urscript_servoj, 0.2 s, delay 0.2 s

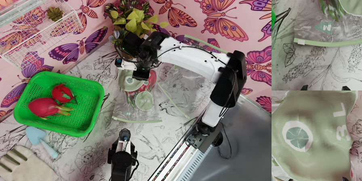R joints 8 106 92 -66 3 -27, 385 -258 143, 20 -2 -98, 56 -82 13, 50. L joints -56 79 40 -3 -7 2, 229 2 119, 52 -55 -65, -78 -62 -10, 35. Camera 163 7 749, 27 -29 -92, -73 -69 1
servoj([0.1418, 1.8417, 1.6103, -1.1516, 0.0557, -0.4740]) # right
rq_move(116) # right
servoj([-0.9780, 1.3702, 0.7027, -0.0489, -0.1211, 0.0306]) # left
rq_move(157) # left

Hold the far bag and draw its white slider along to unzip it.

servoj([0.1317, 1.9109, 1.5383, -1.1257, 0.0397, -0.5874]) # right
servoj([-0.8437, 1.6025, 0.7286, 0.1893, 0.0135, 0.3010]) # left
rq_move(154) # left
